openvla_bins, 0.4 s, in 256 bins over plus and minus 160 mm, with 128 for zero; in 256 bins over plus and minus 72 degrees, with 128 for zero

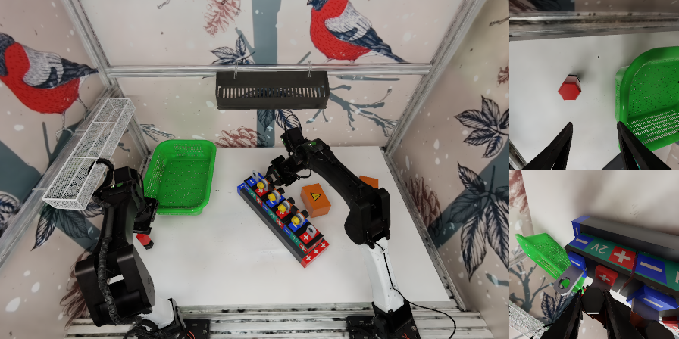R 56 38 937, -57 41 71, 55 84 -5, 26. L -348 170 839, -10 45 89, 11 -88 46, 56. Camera 887, 0 -64 -77

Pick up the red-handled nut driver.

128 128 128 128 128 128 0 124 130 127 126 124 124 157
